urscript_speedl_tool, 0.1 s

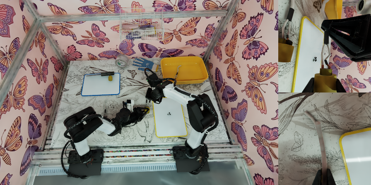R 67 891 487, -23 94 26, 93 29 -23, 7. L 37 878 389, 82 26 51, 25 -96 11, 31. Camera 974, -1 86 51, 100 1 0

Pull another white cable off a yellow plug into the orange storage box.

speedl(in_tool([-0.018, -0.008, 0.002, 0.01, -0.05, -0.03]), a=5) # right
rq_move(255) # right
speedl(in_tool([-0.019, -0.004, -0.017, 0.06, 0.01, -0.10]), a=5) # left
rq_move(255) # left
